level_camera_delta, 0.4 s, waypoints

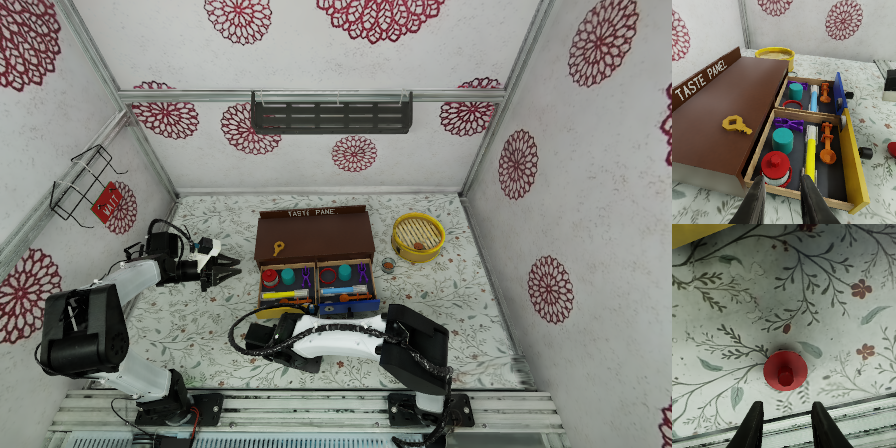R -85 827 249, 5 98 19, 97 -1 -25, 32. L -284 730 458, 92 28 27, 28 0 -96, 26. Camera 894, -1 77 64, 100 1 0

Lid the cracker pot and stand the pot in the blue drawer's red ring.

R496498502503502501499 L500500499500499501501
